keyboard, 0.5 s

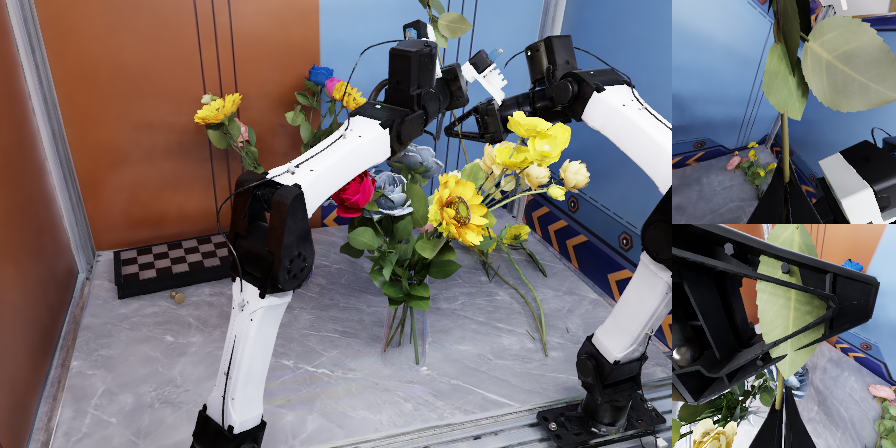R 206 311 920, -86 38 34, 40 9 91, 4. L 197 231 952, 46 -6 89, 81 -39 -45, 1. Camera 721, 0 48 88, 100 0 0

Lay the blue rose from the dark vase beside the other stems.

R> w1 x4 L> x1
